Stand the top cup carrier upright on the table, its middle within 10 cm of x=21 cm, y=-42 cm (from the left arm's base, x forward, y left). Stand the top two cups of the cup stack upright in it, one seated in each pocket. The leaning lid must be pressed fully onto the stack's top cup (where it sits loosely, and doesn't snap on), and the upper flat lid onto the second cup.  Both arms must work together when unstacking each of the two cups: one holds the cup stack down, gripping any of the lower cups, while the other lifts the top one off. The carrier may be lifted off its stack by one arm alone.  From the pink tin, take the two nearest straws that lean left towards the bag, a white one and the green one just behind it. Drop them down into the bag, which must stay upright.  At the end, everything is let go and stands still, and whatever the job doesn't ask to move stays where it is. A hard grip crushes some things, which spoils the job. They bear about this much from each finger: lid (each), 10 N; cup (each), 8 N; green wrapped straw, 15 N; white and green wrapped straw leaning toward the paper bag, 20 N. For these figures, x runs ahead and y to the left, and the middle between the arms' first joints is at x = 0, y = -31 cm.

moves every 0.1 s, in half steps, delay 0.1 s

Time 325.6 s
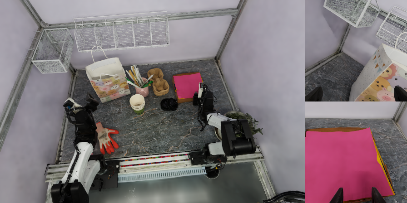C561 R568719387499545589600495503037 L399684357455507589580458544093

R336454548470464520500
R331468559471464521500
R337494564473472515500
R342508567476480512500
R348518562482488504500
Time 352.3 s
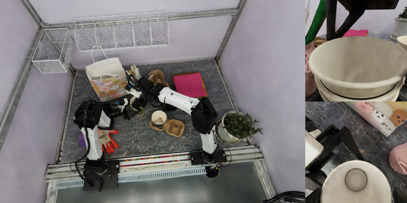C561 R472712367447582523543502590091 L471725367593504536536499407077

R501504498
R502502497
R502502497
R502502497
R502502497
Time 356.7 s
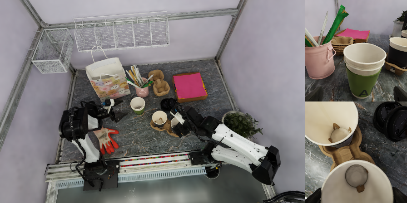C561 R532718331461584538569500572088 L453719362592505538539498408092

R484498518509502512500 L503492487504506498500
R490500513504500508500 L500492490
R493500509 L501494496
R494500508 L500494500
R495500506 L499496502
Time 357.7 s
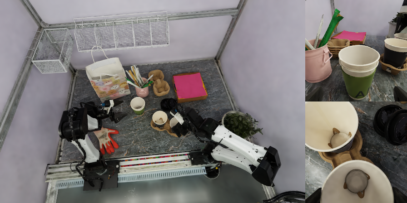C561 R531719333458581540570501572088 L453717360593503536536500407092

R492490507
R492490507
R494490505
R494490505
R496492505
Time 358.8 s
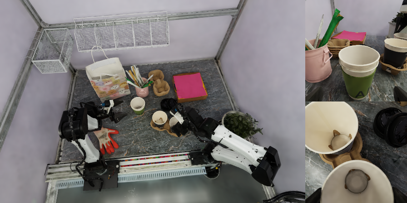C561 R530719333457580541569501572088 L453717360593503536536500407092

hold
hold
hold
R500500500500502500505
R500500500500502500505
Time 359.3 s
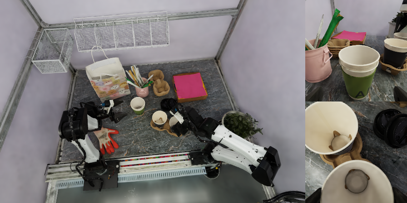C561 R530718334456580541569501572088 L453717360593503536536500407092

hold
hold
hold
hold
R502484501
R502468501
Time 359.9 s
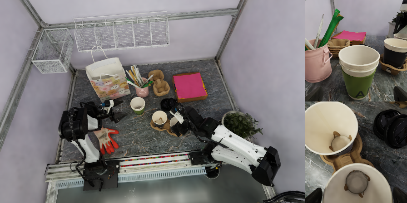C561 R530718334456580541569501572092 L453717360593503536536500407092

R505450496488506503500
R509446489475512506500
R515448517467522520500
R516452545461530533500
R529482583459544539491
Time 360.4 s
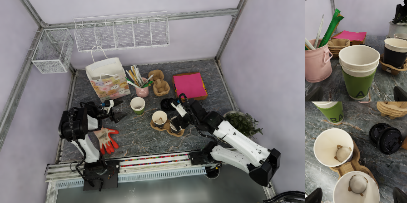C561 R530704339453578542576511564092 L453717360593503536536500407092

R530502604459550547491
R532536616459554547495
R529552623460556548500
R508564607467548543500
R495570595473544538500
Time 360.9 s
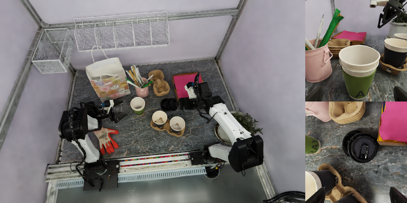C561 R540711362453579540588541521084 L453717360593503536536500407092

R477566563482530527500
R472566539487522520500
R475550513490510513500
R481540495492502507500
R484524488495496504500
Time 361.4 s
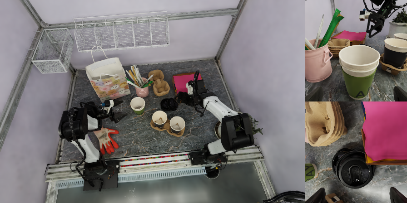C561 R539723374452578540585553500084 L453717360593503536536500407092

R489520484495496504500
R493522482493496502500
R495524481492496501500
R496524479492496501500
R496524479492496501500
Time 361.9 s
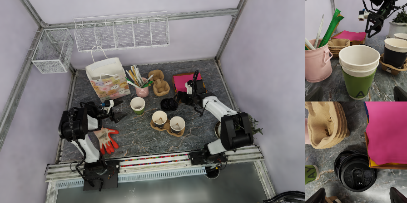C561 R538723375451577541584554501084 L453717360593503536536500407092

R495520481492496501500
R496512489494498501500
R498504493
R499502494
R501502496
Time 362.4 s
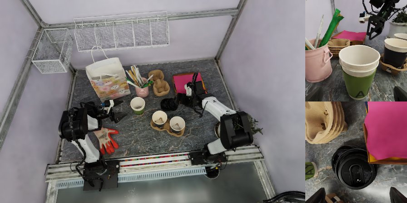C561 R537725373450578538584554500084 L453717360593503536536499407092

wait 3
R493512502
R485524506496500499500
R476536514
R472540524
R472536529506504499500
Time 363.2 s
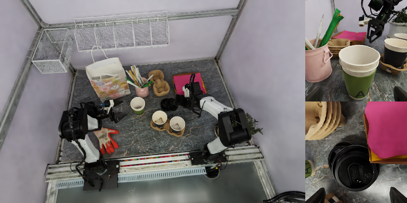C561 R534730371449579534584554499084 L453717360593503536536499407092

R474530533510506500500
R484520528510506500500
R491514521508504499500
R498504519507504498500
R502500517507502498500
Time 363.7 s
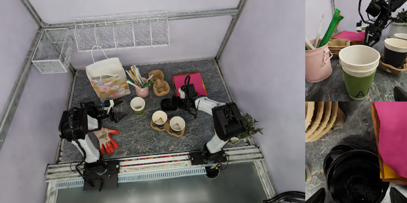C561 R529736373448579533583555499084 L453717360593503536536499407092

R503500515505504496500
R505500514505504496500
R505500514505504496500
R505500514505502496500
R504500511
R503500510
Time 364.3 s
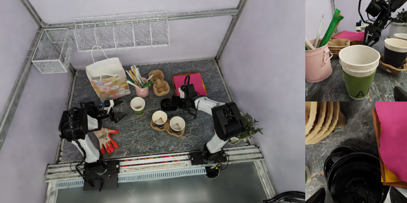C561 R529736374449579535584555499084 L453717360593503536536499407092

R502500507
R502500504
R500498503
hold
R499496502
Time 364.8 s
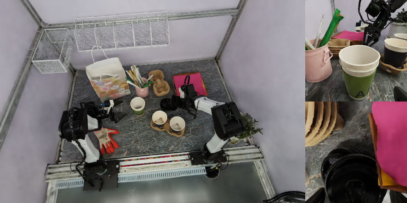C561 R530737375450579536584554499084 L453717360593503536536499407092

hold
hold
hold
hold
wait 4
R500500500500500500485
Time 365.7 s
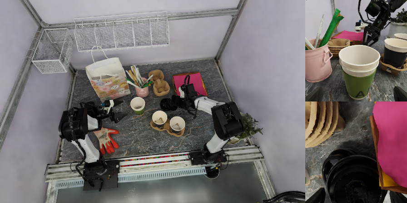C561 R530736375450579536584554499084 L453717360593503536536499407092

R500500500500500500485
R500500500500500500492
hold
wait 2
R505476504503500502500
R508454509506500502500
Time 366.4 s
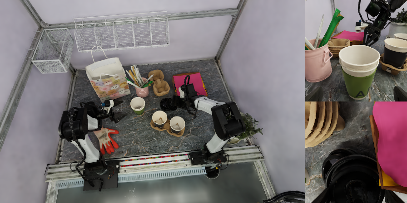C561 R530736375450579536584554499070 L453717360593503536536499407092

R511448499503498500500
R514448485500496497500
R517450475496494495500
R517456468495494491500
R518454461493494487500
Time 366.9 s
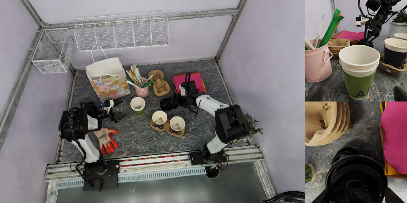C561 R531729374451580534585552502070 L453717360593503536536499407092

R518450453493494482500
R515438435494488472500
R512428419493484464500
R485420412499468456500
R467422412502456451500
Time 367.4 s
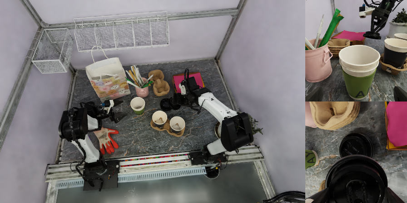C561 R531716366458586529591541508070 L453717360593503536536499407092

R445434414508444448500
R435444417510438447500
R437474418509440449500
R443500420508446451500
R467526429504458455500
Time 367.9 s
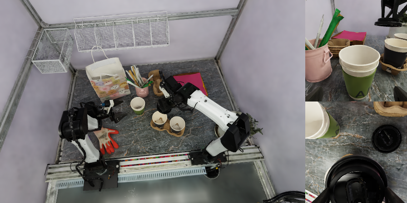C561 R512701351469592522586517549070 L453717360593503536536499407092

R480538441502466461500
R499532466502480474500
R504520485502490484500
R508508496503496492500
R508506499502500494500
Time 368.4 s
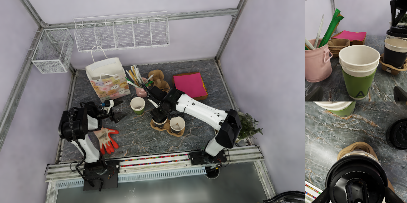C561 R506705342480596518576503565070 L453717360593503536536499407092

R510506497
R510506497
R510506497
R510506497
R507506498
R507506498
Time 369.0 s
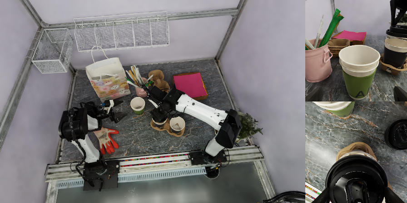C561 R506705342481596519576502565070 L453717360593503536536499407092

R505506496
R505504496
R502504497
hold
hold
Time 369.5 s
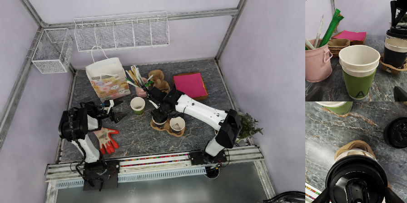C561 R507706341483597519576501565070 L453717360593503536536499407092

hold
R499520504498500499500
R498540509498500496500
R494536511500500500500
R489522514
R486504515505500506500
R486496515505500506500
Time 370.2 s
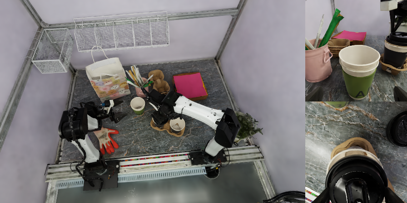C561 R508711341486598517576500565070 L453717360593503536536499407092

R491498511504500505500
R494498511
R495498509
R495498506
R495500504
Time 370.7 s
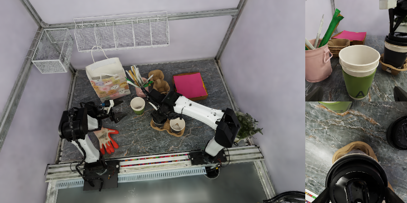C561 R506711342484597518576500565070 L453717360593503536536499407092

hold
hold
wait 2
R500506497
R500510497
R500514497
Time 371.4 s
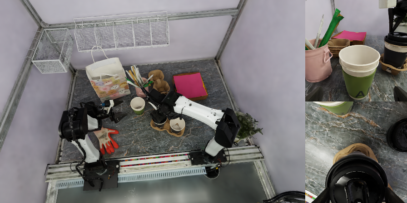C561 R506711342483597519575501566070 L453717360593503536536499407092

R500514497
R498514499
R497514500
R497516500
R497516500
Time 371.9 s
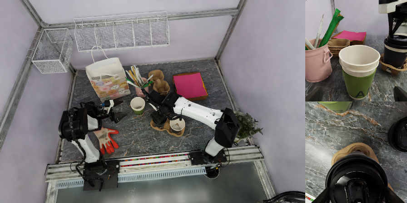C561 R506714342483597519575500566070 L453717360593503536536499407092

R498516499
R498516499
R500500500
hold
R501498498
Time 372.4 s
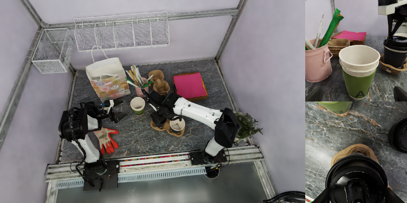C561 R506715342483597519575500566070 L453717360593503536536499407092

hold
R500498497500500500513
R500498497500500500514
R500498497500500500508
hold
hold
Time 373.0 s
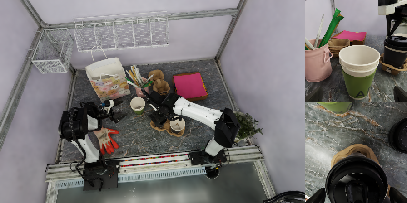C561 R506715342483597519575500566083 L453717360593503536536499407092

hold
R500480500
R502460501
R508434506498494499500
R514420511498488499500
R522438547503480502500
R529466580505474506500
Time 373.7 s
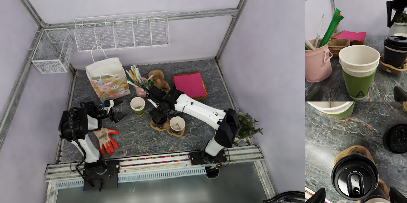C561 R506705345481596521574500568083 L453717360593503536536499407092

R541510617508476509500
R542536639510478513500
R534564635513482515500
R527588622513484515500
R510598579509486512500
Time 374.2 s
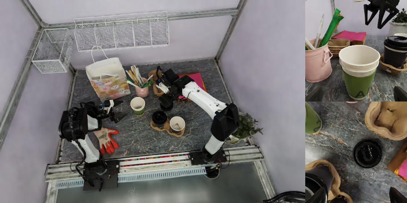C561 R519710368478595523571500570083 L453717360593503536536499407092

R495592552505490509500
R485560526504492508500
R483532512504494508500
R484510508504494508500
R488502503502496507500
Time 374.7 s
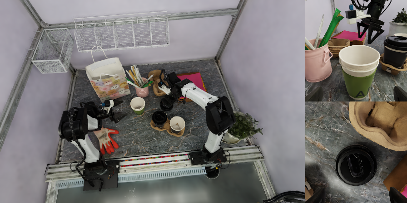C561 R521725375477595522569500572083 L453717360593503536536499407092

R487500500502496507500
R488502499501496506500
R488502499499496507500
R491500498498496506500
R491500498
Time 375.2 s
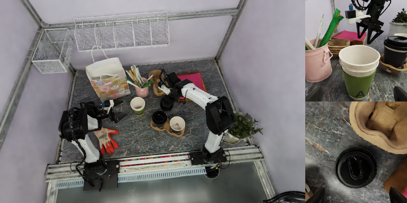C561 R521725376475594523569500573083 L453717360593503536536499407092

R494502498
hold
hold
hold
hold
